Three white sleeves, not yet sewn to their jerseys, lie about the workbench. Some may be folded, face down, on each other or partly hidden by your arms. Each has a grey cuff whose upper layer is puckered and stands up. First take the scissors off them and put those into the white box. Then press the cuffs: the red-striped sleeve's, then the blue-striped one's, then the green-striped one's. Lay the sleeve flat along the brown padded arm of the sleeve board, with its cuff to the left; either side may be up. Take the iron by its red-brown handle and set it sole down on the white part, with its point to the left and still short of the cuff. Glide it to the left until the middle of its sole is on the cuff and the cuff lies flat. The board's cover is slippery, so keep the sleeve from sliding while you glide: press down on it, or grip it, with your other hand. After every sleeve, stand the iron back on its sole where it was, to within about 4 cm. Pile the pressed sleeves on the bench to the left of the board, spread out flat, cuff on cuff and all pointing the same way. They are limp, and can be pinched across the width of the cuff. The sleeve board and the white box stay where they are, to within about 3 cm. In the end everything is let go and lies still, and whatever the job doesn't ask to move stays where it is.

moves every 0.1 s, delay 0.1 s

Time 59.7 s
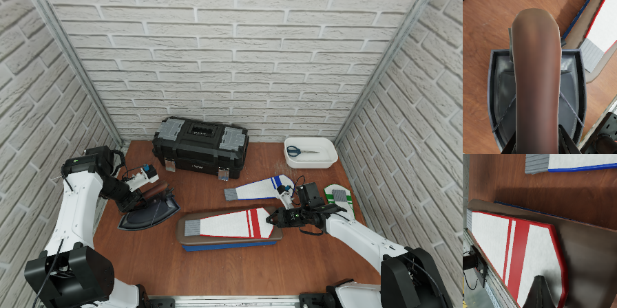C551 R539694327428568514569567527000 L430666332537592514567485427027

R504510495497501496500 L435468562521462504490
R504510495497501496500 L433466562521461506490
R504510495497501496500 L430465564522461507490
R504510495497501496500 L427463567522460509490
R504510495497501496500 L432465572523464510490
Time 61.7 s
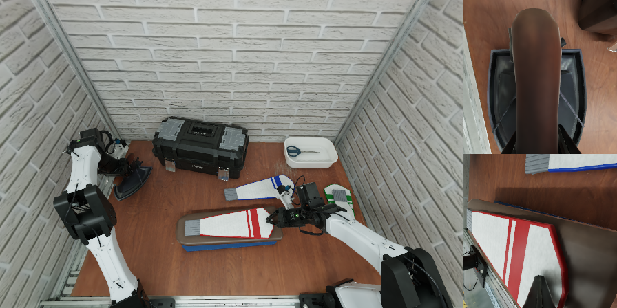C551 R539694327428568514569567527000 L395688376514595528599488491027

R504510495497501496500 L482446531524497511490
R504510495497501496500 L485453525521499510490
R504510495497501496500 L487460522518499509490
R504510495497501496500 L488470521516500507490
R504510495497501496500 L489482521513500506490
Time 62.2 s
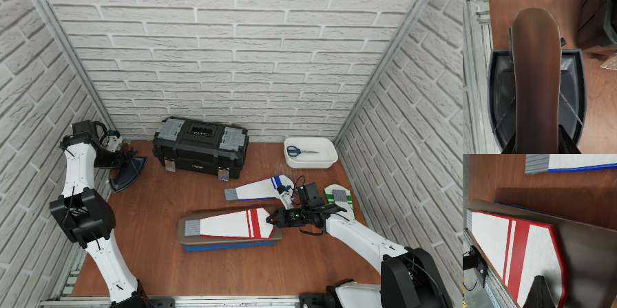C551 R539694327428568514569567527000 L393678379508592539600494493027

R504510495497501496500 L489493521510500505490
R504510495497501496500 L490499519508500504490
R504510495497501496500 L492500517507501503490
R504510495497501496500 L493501516506501503490
R504510495497501496500 L494502514505501502490
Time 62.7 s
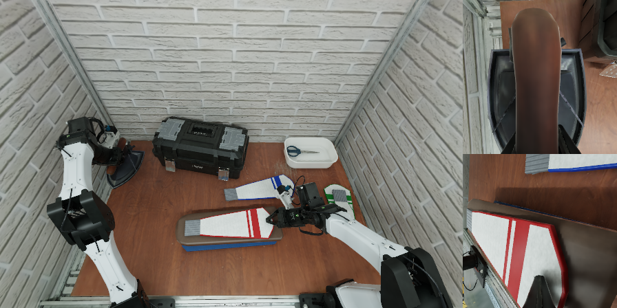C551 R539694327428568514569567527000 L392674382505589545600497494027

R504510495497501496500 L496503511503501502490
R504510495497501496500 L497504508
R504510495497501496500 L498505506
R504510495497501496500 L499506505
R504510495497501496500 L499506504
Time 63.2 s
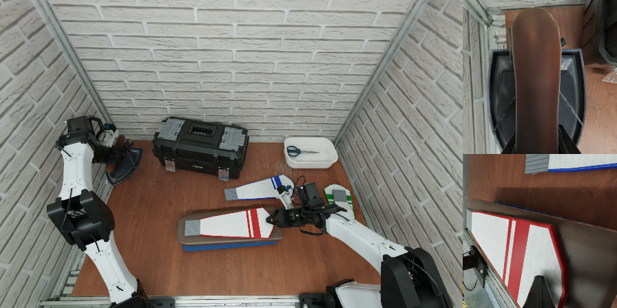C551 R539694327428568514569567527000 L391673384504588548600499493027

R504510495497501496500 L499505504
R504510495497501496500 L499503504
R504510495497501496500 L499500504
R504510495497501496500 L499497504
R504510495497501496500 L499494503
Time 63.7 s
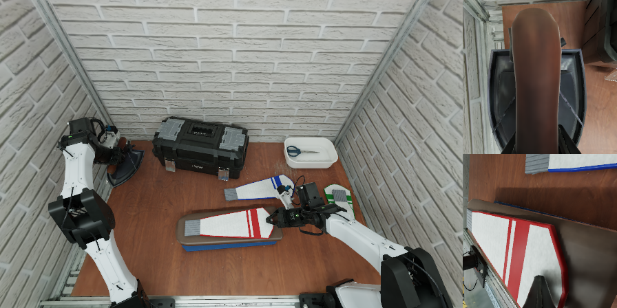C551 R539694327428568514569567527000 L390676384505589546600499493027

R504510495497501496500 L499494503
R504510495497501496500 L500496502
R504510495497501496500 L500498501
R504510495497501496500
R504510495497501496500
